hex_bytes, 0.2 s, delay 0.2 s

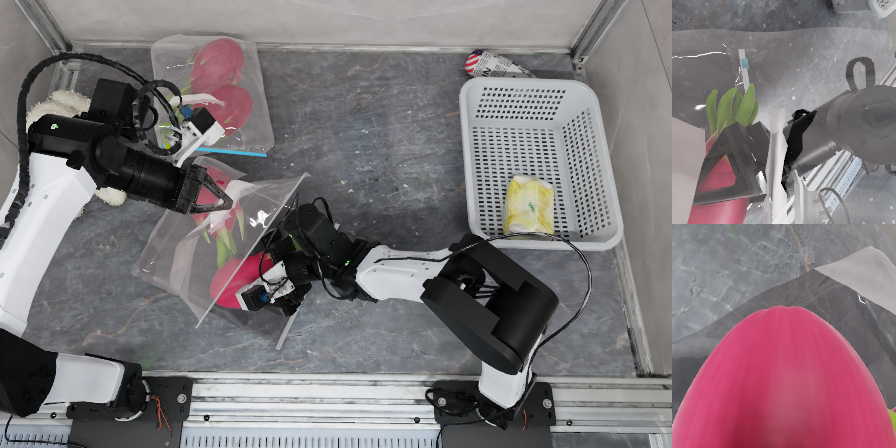R -137 854 248, -84 55 -4, -38 -52 77, 93. L -161 679 315, 72 69 0, 63 -66 -42, 2. Camera 909, 1 92 38, 100 -1 0

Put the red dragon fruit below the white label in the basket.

8008008007FD7FE7EF22880080080080680080AFFF
